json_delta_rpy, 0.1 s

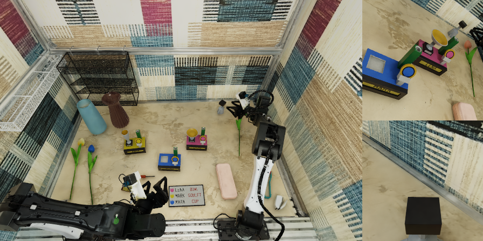R 615 -362 101, 67 70 -25, 72 -69 1, 51. L 135 33 209, 90 -29 -33, -5 -81 59, 79. Camera -116 -60 887, 62 -1 -78, -3 -100 -1

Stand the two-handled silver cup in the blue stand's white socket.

{"right": {"position": {"x": 6.7, "y": 5.6, "z": -4.1}}}
